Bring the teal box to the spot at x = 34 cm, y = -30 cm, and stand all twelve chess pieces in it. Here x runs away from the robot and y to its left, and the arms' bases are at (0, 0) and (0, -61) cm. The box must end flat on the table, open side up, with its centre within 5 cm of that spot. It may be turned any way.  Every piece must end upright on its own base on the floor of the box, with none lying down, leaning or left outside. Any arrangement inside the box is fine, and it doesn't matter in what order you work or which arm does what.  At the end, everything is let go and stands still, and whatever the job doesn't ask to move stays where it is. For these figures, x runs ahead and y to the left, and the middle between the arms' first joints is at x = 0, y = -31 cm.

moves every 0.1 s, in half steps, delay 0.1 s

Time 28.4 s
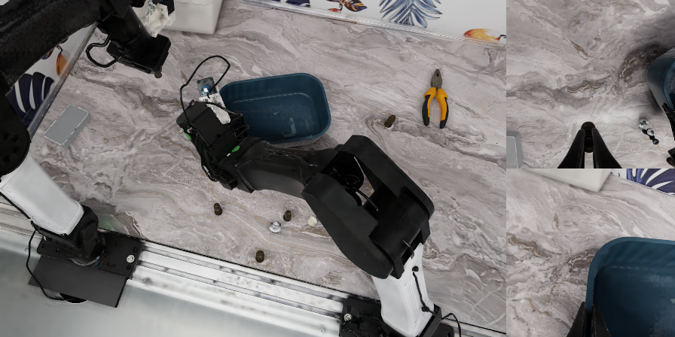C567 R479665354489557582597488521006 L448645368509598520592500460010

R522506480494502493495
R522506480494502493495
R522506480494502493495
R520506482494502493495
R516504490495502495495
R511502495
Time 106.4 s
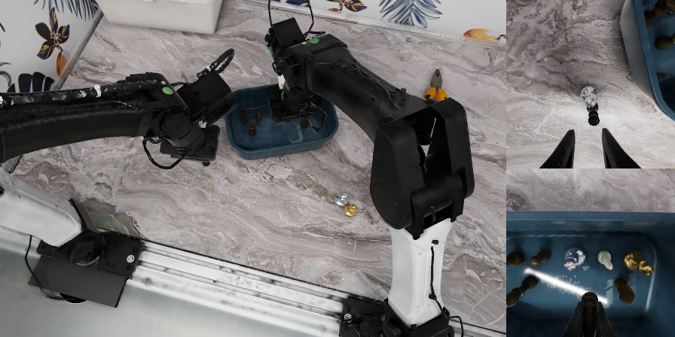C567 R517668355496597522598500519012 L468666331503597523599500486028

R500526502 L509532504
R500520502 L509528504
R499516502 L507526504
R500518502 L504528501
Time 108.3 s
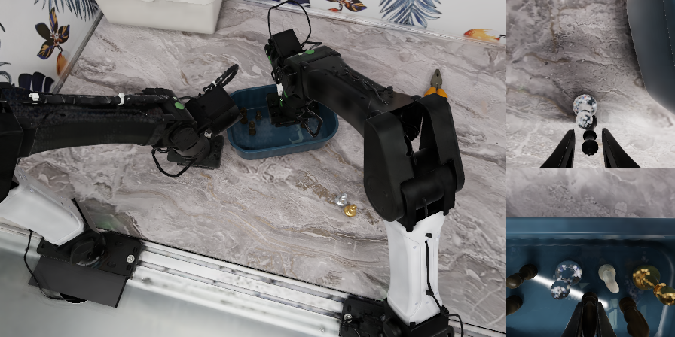C567 R517675356496597522598500519012 L470674331503597523599500485028

R501504496
R501504496
R501504496
R501504496
R501504496
R501504496
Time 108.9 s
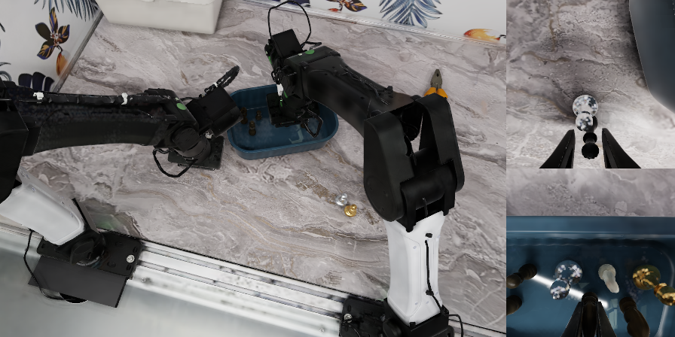C567 R517675356496598522598500519012 L470675331503597523599500486028

hold
hold
hold
hold
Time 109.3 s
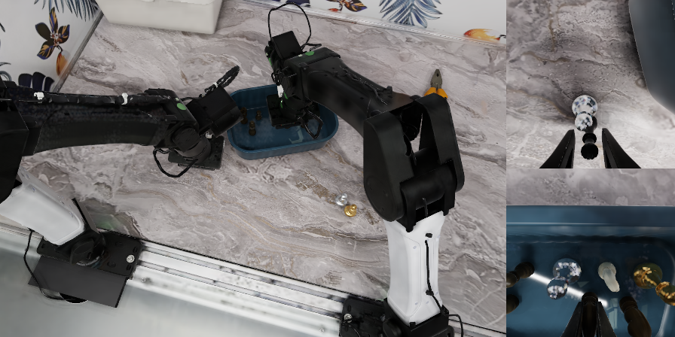C567 R517676356496598521598500519012 L470675331503597523599500486028

R499498502500500500514 L500498502500500500472
R498498500500500500512 L500498500500500500472
R500498500500500500509 L500498502500500500489
L500498502500500498490
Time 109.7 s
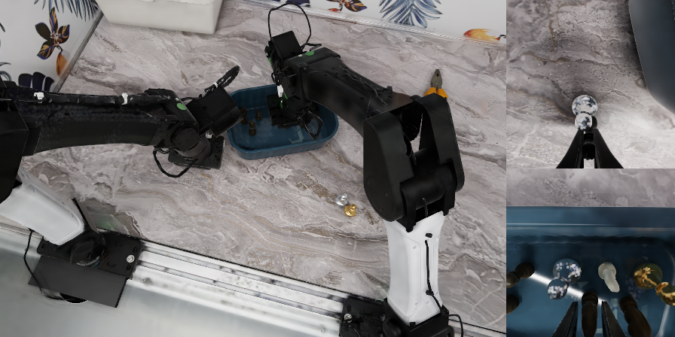C567 R517676356496598521598500519023 L470675331503597523599500486011

L500498502500500498490
hold
R498480500 L501490489500498500490
R500460500 L502482477
R499424502 L500460467500496500490
R495390505 L497438464500494500490
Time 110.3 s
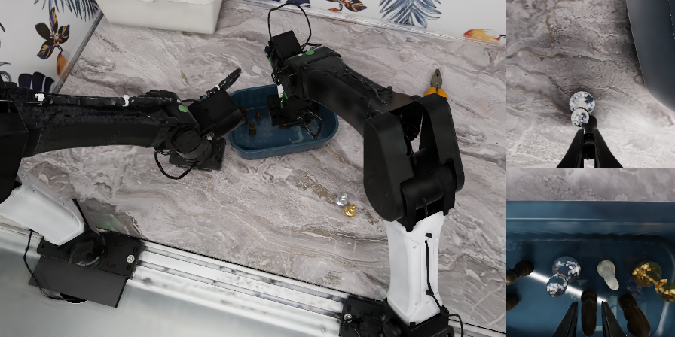C567 R517674355497598520598499519023 L471674328503598522599501485011

R505368488504498501500 L497404478501492498490
R518360465502496501500 L496384491503490497490
R534390431500492500500 L499396502502490501490
R543416419502490501500 L500416508500490506490
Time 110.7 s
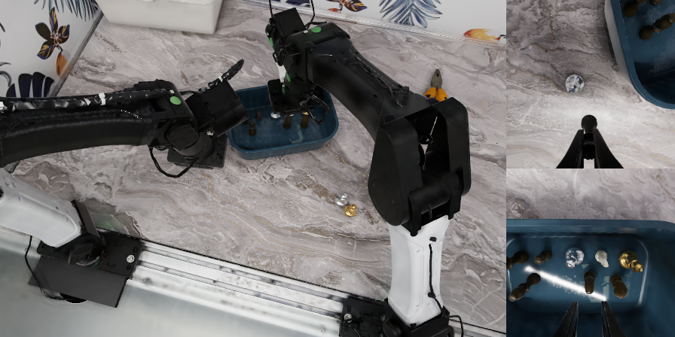C567 R518659353496598520598499521023 L474659327507597524599496489011

R548446413502490501500 L501436510498490509490
R536468437502492501500 L494462508497492511490
R528474449507492502500 L504482517497490511490
R530476447509490504500 L518494529499488511490
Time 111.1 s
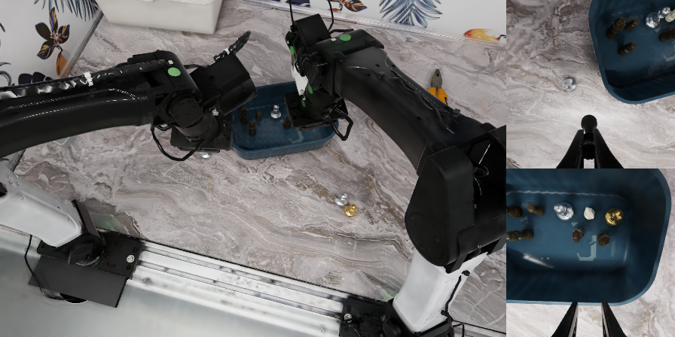C567 R525656341497598518597499524023 L477651329505597523600497492011

R539472432509490504500 L538496542500486506490
R527464454512492505500 L527494534501488504490
R526464458512492505506 L528492536501486504490
R527472452512490505506 L529490540501486504490
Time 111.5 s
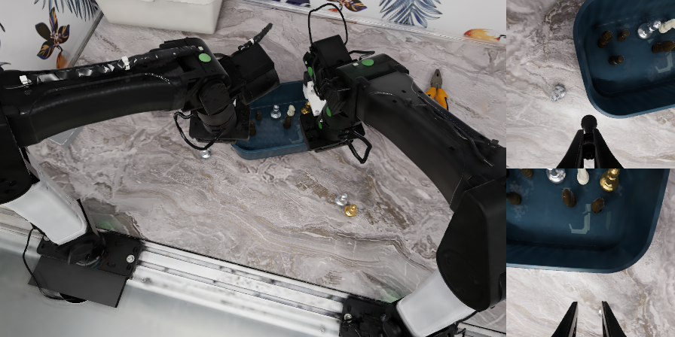C567 R531655330496598518596499528025 L484651334503597522600498497011

R537478433507490504500 L541492547501484504490
R528476449507492502500 L524496537501486504490
R527472452509490504500 L522498536501486506490
R529478443507490502500 L524496539501486506490
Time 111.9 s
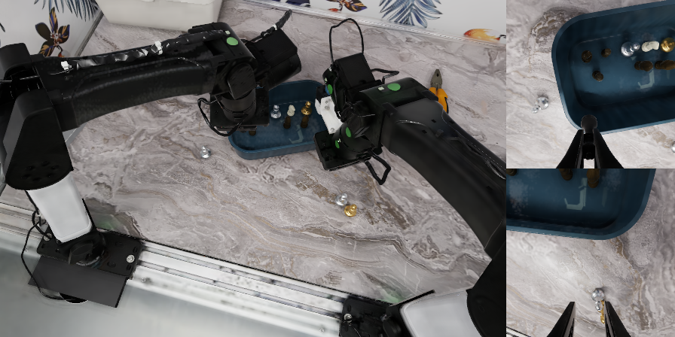C567 R536654321494598519595499531028 L492651340502597522600498503011

R540484424505488503500 L537494548501484506490
R529482445505490503500 L522498538501486506490
R529484443505490503500 L515508533500486508490
R529490437504490501500 L512518532500486508490
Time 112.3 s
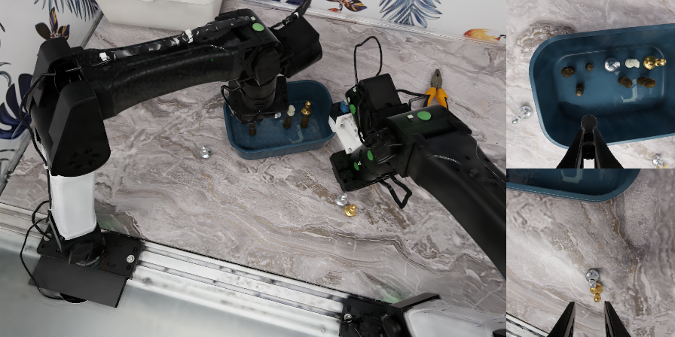C567 R543653310493598520594500535028 L501652346501597523600497509011

R535494427502490501500 L522524538500486506490
R530490441502490501500 L514524531500488506490
R516506467502492501500 L504526524500490506490
R506522484500492502500 L496526516501490506490
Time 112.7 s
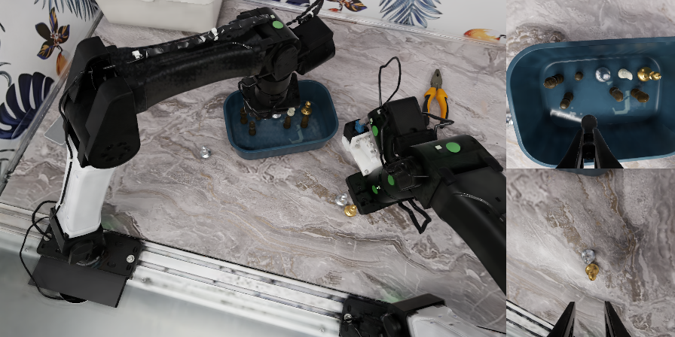C567 R548654302493598520593499538028 L505656350499598522599498513011

R500532492500494502500 L495528514501492506490
R499524502505494503500 L496528516503494503490
R498516509507496504500 L498528515501494504490
R498512509507496504500 L495526514501494504490
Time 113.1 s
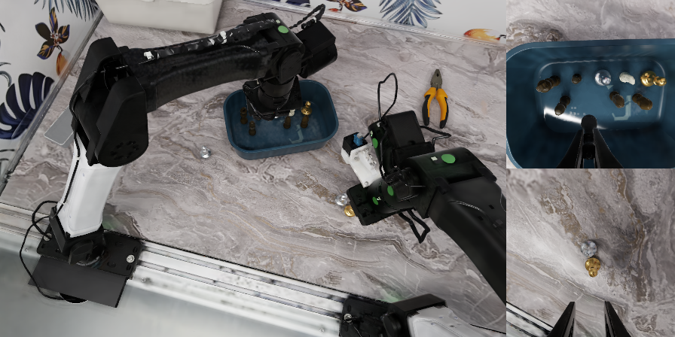C567 R549660300492598518592500540028 L506659351499598522599498515011

R498512509507498502500 L493526512501496506490
R496512507505498503500 L493524512501496506490
R498512507 L493522512501496504490
R497510505 L491524513501496506490
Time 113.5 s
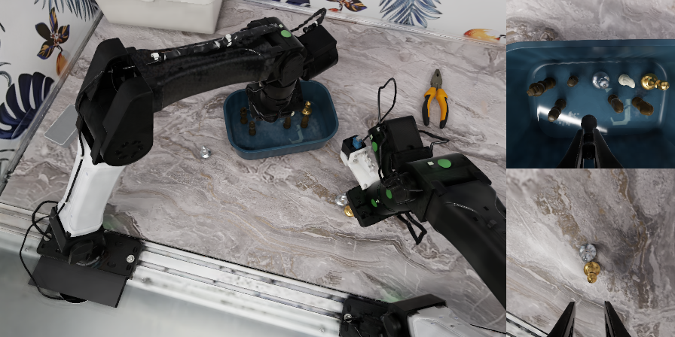C567 R549663301492598518591500540028 L507662352499597522599498516011

R497504505 L488520511501496506490
R497500505 L488516509501496506490
R497496505 L485512508501496506490
R499496502 L484512508501496506490
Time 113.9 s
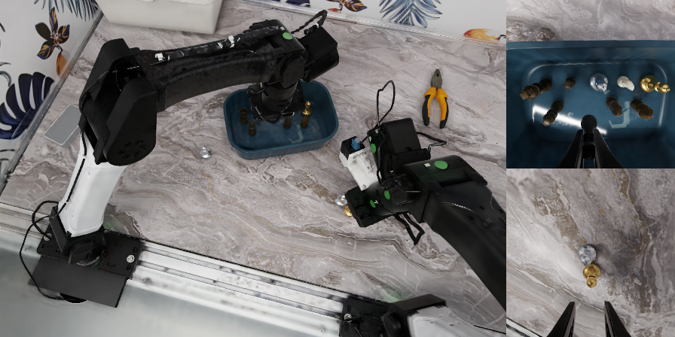C567 R549663301492598519591500541028 L508662352499597523599497516011

R498496500 L483512506500498506490
R498496500 L483512506500498506490
R498496500 L483510506500498506490
R498496500 L485510506500498506490
R498496500 L485510506500498506490
R498496500 L485510506500498506490
R498496500 L485510506500498506490
R498496500 L485510506500498506490
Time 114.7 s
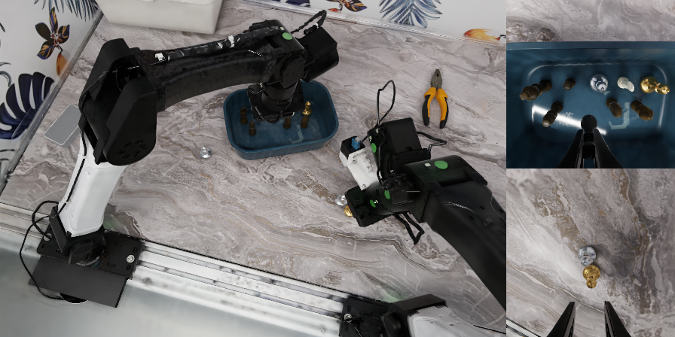C567 R549663301491598519591500541028 L508663352499597523599497517011

L485510506500498506490
L488508503
L491506498
L493504496
